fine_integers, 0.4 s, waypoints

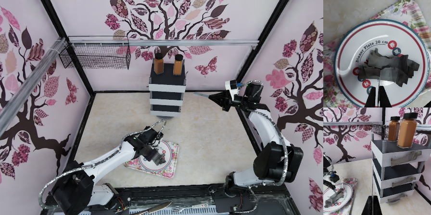R 365 -225 335, 36 93 -7, 93 -36 -1, 2. L 207 95 82, 23 -26 -94, -75 -67 0, 6. Camera -112 80 870, 62 -7 -78, -9 -100 2
36459,-22539,33522,-15400,-10514,-14222,169,20676,9464,8250,27017,-12080,4795,602

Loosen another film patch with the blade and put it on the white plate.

36483,-22576,33274,-15329,-10469,-14030,0,20163,9742,7513,27250,-11919,4569,0
